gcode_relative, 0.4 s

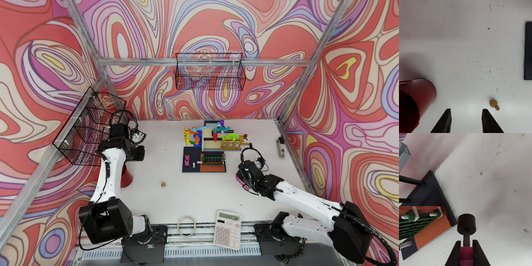R 259 -172 104, 67 6 -74, -49 -72 -50, 12. L 309 347 200, 40 -5 -91, -1 -100 5, 32. Camera -123 65 890, 64 -2 -77, -2 -100 1

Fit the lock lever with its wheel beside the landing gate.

T1 G91 G1 X0.5 Y39.9 Z18.0 A-6.2 B-2.3 C9.1 S0.0
T2 G91 G1 X0.0 Y0.0 Z0.0 A0.0 B0.0 C0.0 S33.4
